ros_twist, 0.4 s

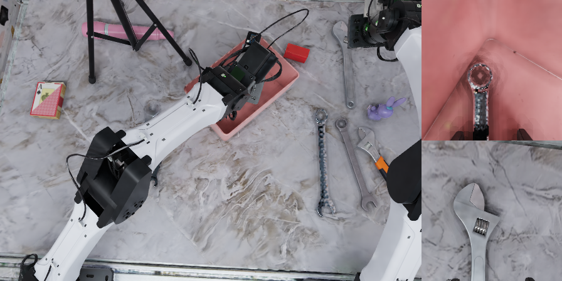R 583 -338 103, 50 -15 -85, 0 -98 18, 44. L 493 -67 18, 55 -14 -82, -25 -97 0, 41. Camera 138 -12 732, 26 2 -96, 5 -100 -1

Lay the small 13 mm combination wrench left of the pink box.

right_twist: {linear: {x: 0.000, y: 0.000, z: 0.000}, angular: {x: 0.00, y: 0.00, z: 0.00}}
right_gripper: {position: 0.045}
left_twist: {linear: {x: -0.004, y: -0.004, z: -0.002}, angular: {x: 0.00, y: 0.01, z: 0.00}}
left_gripper: {position: 0.036}
